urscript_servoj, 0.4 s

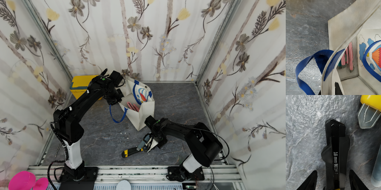R joints 40 90 45 -46 0 -89, 177 -155 20, -2 -2 -100, 78 62 -3, 52. L joints -28 113 113 -75 3 -57, 378 98 202, 22 -14 -97, 44 -87 23, 12. Camera -126 -51 892, 63 -1 -78, -1 -100 1
servoj([0.6971, 1.5656, 0.7887, -0.8077, 0.0082, -1.5479]) # right
rq_move(120) # right
servoj([-0.4853, 1.9647, 1.9753, -1.3155, 0.0514, -0.9971]) # left
rq_move(223) # left

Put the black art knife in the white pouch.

servoj([0.7033, 1.5754, 0.7618, -0.7423, 0.0061, -1.5418]) # right
rq_move(223) # right
rq_move(255) # left
